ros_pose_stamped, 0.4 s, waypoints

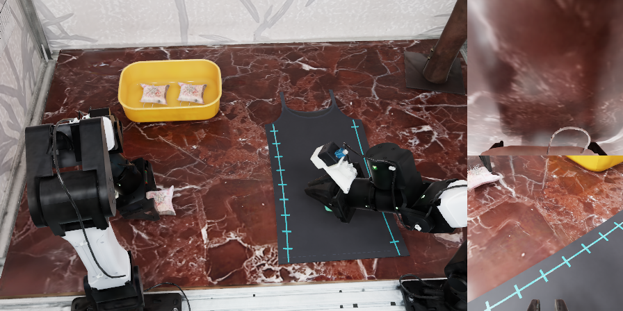R 210 -59 78, 47 72 -50, 84 -55 -1, 13. L 229 268 21, 2 -39 -92, 99 10 -3, 60. Camera -315 130 883, 61 -3 -79, -5 -100 0
right_pose: {position: {x: 0.2096, y: -0.0586, z: 0.0784}, orientation: {x: -0.764, y: -0.409, z: -0.437, w: 0.240}}
right_gripper: {position: 0.0129}
left_pose: {position: {x: 0.2287, y: 0.2681, z: 0.0214}, orientation: {x: 0.655, y: 0.729, z: -0.144, w: 0.140}}
left_gripper: {position: 0.0602}

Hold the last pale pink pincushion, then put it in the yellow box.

right_pose: {position: {x: 0.2096, y: -0.0585, z: 0.0785}, orientation: {x: -0.764, y: -0.409, z: -0.438, w: 0.240}}
right_gripper: {position: 0.0120}
left_pose: {position: {x: 0.2409, y: 0.2325, z: 0.0668}, orientation: {x: 0.690, y: 0.696, z: -0.141, w: 0.139}}
left_gripper: {position: 0.0419}
